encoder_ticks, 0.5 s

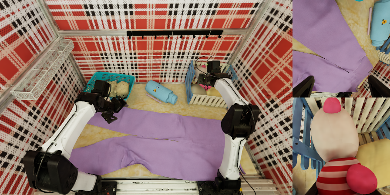R joints -1 128 121 -38 9 12, 606 -351 187, 70 -19 -69, -28 -96 -3, 52. L joints -9 86 80 -59 19 -53, 339 195 207, 33 -40 -86, 55 -65 52, 89. Camera -50 55 797, 64 0 -77, -1 -100 0
2031,3506,3430,1616,2154,2179,52,1942,3030,2960,1374,2268,1447,89

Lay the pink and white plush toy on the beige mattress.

2017,3637,3515,1617,2152,2168,12,1942,3030,2960,1374,2268,1447,89
